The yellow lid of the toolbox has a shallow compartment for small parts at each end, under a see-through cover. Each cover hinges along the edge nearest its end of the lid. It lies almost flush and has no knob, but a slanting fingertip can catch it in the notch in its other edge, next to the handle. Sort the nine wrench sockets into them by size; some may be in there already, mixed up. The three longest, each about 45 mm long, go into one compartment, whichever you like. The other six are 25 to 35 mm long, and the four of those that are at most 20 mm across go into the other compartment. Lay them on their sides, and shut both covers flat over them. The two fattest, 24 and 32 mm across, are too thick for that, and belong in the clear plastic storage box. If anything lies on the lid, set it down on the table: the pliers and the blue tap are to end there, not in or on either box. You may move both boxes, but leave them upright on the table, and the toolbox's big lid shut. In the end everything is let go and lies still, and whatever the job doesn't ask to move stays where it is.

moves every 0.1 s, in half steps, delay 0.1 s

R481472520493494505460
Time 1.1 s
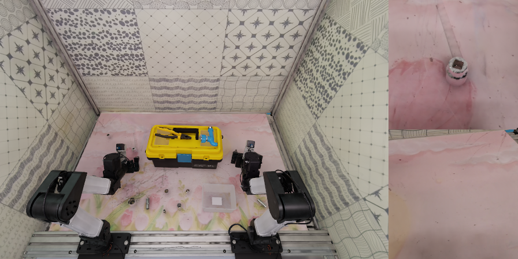C550 R568702384516539590598500482092 L418710380501553585600497500092

R464444542487488510460
R447408552484482514460
R436392546482480518480
R431408517467478518489
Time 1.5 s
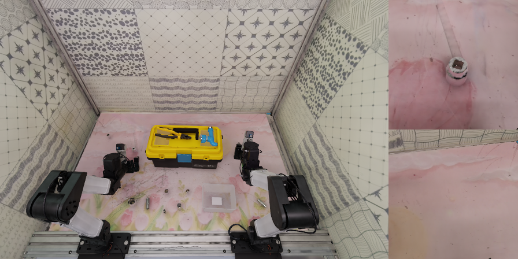C550 R564690391510541591599503488039 L418710380501553585600497500092

R428424499457478519500
R423426484451478518500
R419422474449476520500
R417430467445478517500
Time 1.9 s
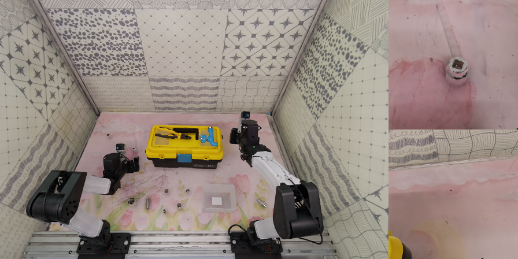C550 R553670396496552586599510499034 L418710380501553585600497500092

R418448463439478516500
R422484462432480513500
R427508456428482511500
R436520451428486509500
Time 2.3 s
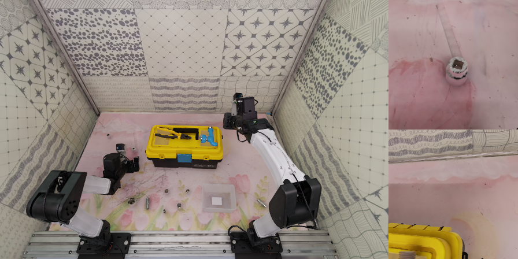C550 R540654397481566573598519508034 L418710380501553585600497500092

R444522449434488508500
R460522451445492505500
R470524452453494504500
R473522456459496503500
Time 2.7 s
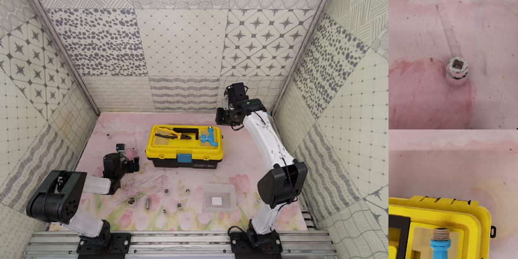C550 R531655394475582552597525508034 L418710380501553585600497500092

R475518462464496501500
R476516469469498502500
R481514473474498501500
R483514474476498501500
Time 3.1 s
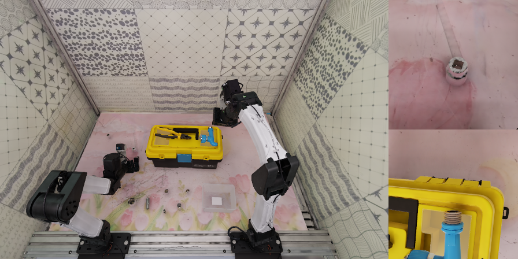C550 R528656391473588539596527506034 L418710380501553585600497500092

R483512476476498501500
R483514478478498501500
R486514480482498502500
R492512481486500500500
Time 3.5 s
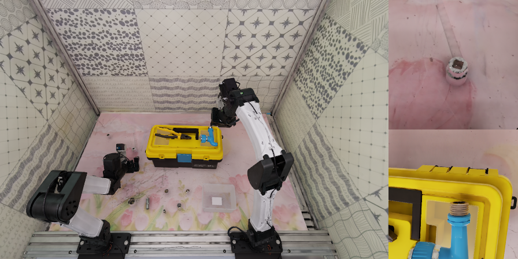C550 R526657389472591532596527505034 L418710380501553585600497500092

R494506485490500501500
R495502491494500501500
R493502493
R493504493
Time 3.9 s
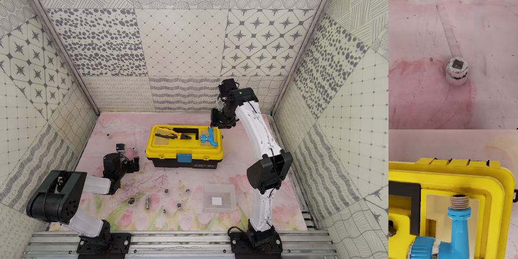C550 R525657388472592529596528504034 L418710380501553585600497500092

R495504495
R496504498
hold
hold
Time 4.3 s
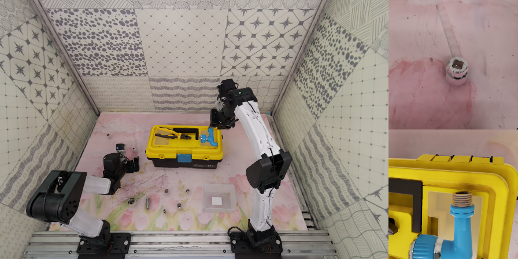C550 R525658387472592527596528504034 L418710380501553585600497500092

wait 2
R498514504498498500500
R495530505496498498500
R495546509494498497500
R495556511492496497500
R495546511494498497500
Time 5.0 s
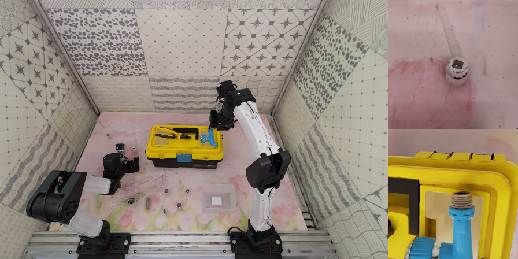C550 R524661387472593525596528503034 L418710380501553585600497500092

R494538513
R495532509498498498500
R495530507
R495528507
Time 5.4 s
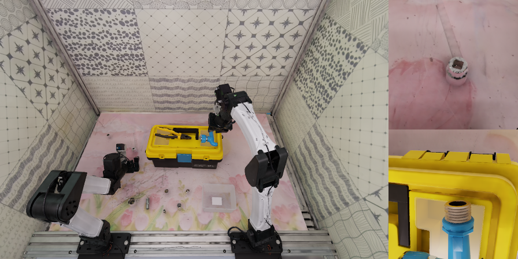C550 R523666388473594522596527503034 L418710380501553585600497500092

R497530506
R497530506
R497528506
R497520506500498498500
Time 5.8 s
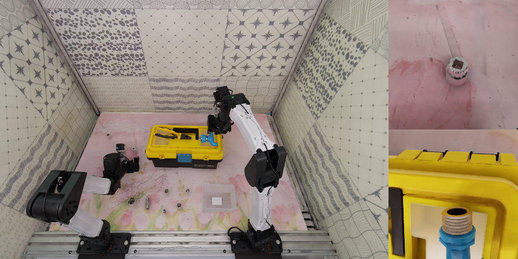C550 R523670389473594521596527503034 L418710380501553585600497500092

R497514506
R499512506
R501512504
R501512504
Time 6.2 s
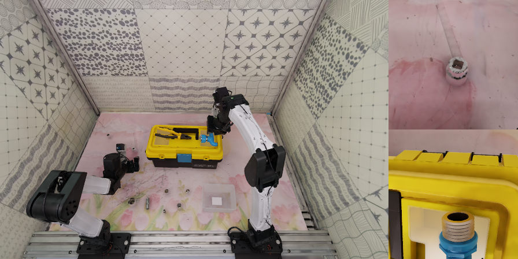C550 R522670389473594521596527503034 L418710380501553585600497500092

R502512502
R502512502
R502512502
R502512502
R502508502
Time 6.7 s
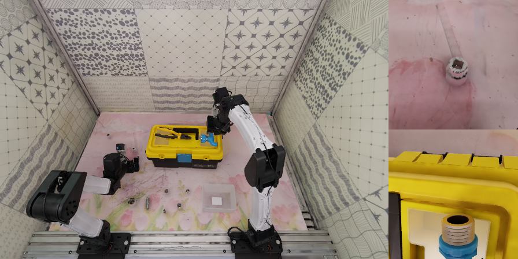C550 R522671389473594521596527503034 L418710380501553585600497500092

R502506502
hold
hold
hold
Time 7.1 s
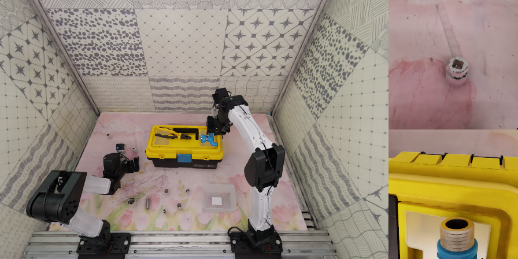C550 R522672389473594521596527504034 L418710380501553585600497500092

R502500498498500500466
R500500498498500500466
R500500498498500500483
R500500498498500500483
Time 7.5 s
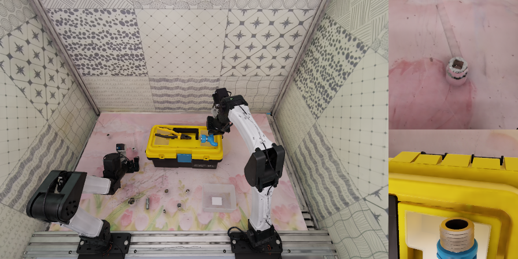C550 R522672389473594521596527504018 L418710380501553585600497500092

R500500498498500500483
hold
hold
hold
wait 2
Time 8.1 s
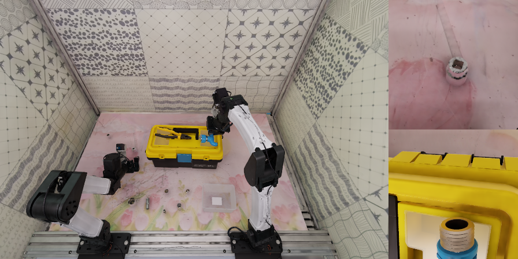C550 R522672389473594521596527504018 L418710380501553585600497500092

R502470498
R504440499
R533438496506500503490
R564448488511498507490
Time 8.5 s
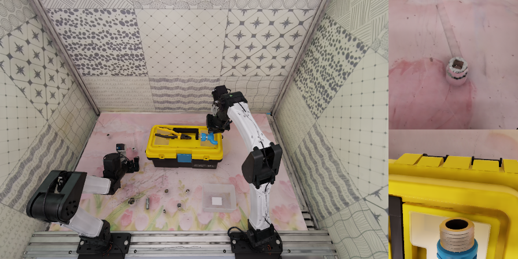C550 R522669391474594520597526504018 L418710380501553585600497500092

R589466479509496507490
R570460487513498510490
R557436493527496509490
R551426492535492507490
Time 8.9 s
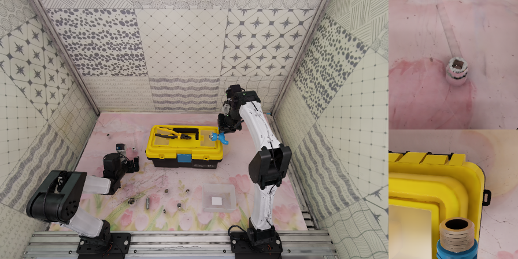C550 R535669389475595519597526501018 L418710380501553585600497500092

R560416491541492507490
R548422500537496507490
R558440503538498503490
R560462504536496499490
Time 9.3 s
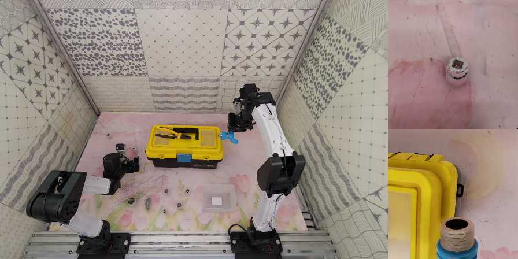C550 R545662387474592529597526505018 L418710380501553585600497500092

R566476502533496498490
R562494508529498498490
R547512512524498499490
R535532509516496500490
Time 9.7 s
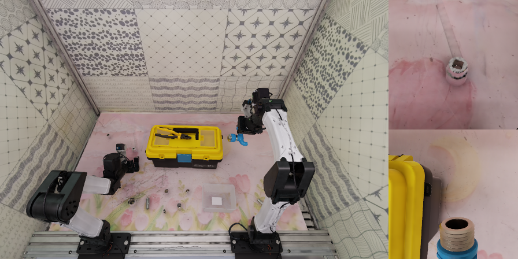C550 R556666386477591533597523506018 L418710380501553585600497500092

R521516511516496502490
R519518510516496502490
R517526508514498504490
R518544500508498503490
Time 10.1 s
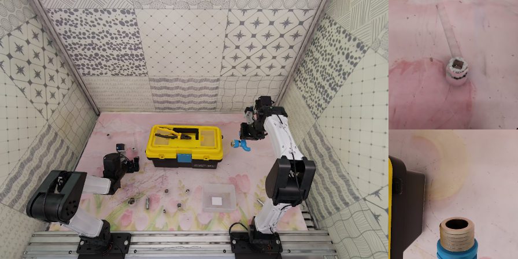C550 R560676385477592531597522506018 L418710380501553585600497500092

R514524502512498503490
R514526504512498503490
R512534500509498505490
R515550492505500505490
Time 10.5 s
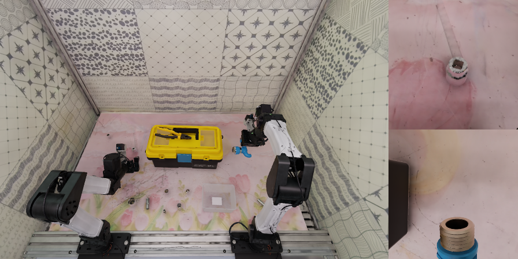C550 R563686382477594526597522506018 L418710380501553585600497500092

R511532495507500505490
R509536495507500505490
R509542493505500505490
R510558483501500506490
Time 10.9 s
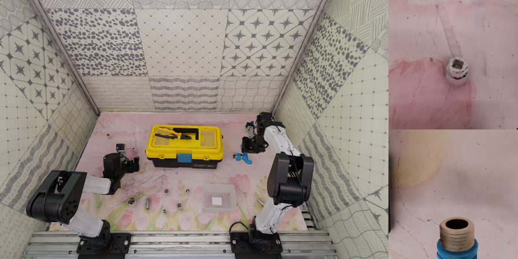C550 R565695379477595522597522505018 L418710380501553585600497500092

R507540489503500506490
R505540493505500507490
R503538494505500507490
R502532496505500507490
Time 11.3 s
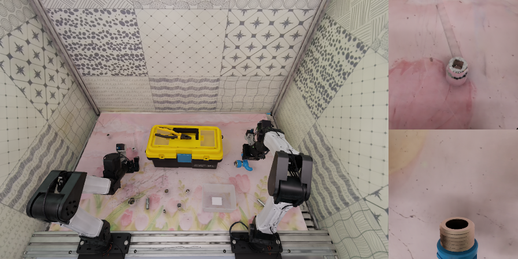C550 R566704374476595518597523503018 L418710380501553585600497500092

R502532502507500505490
R499526508509500505490
R497524510509500505490
R499522510509500505490
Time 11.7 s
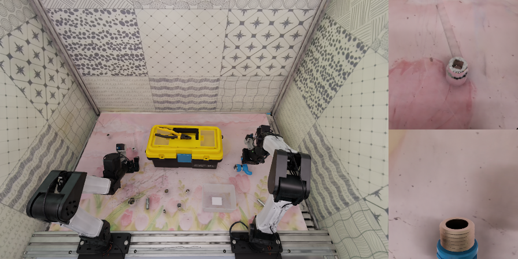C550 R567711373476596517597524503018 L418710380501553585600497500092

R499516510509500505490
R499512508509502505490
R497510510509502505490
R497510508507502505490
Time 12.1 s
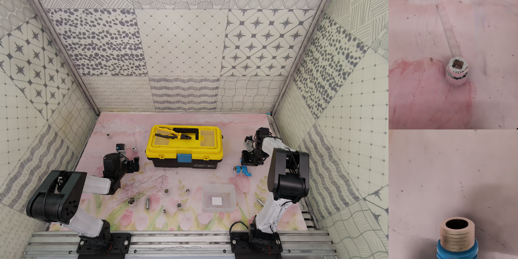C550 R567715373476596517597524504018 L418710380501553585600497500092

R497512508507502505490
R497508506507502505490
R497504506507502505490
R498500504505502505490
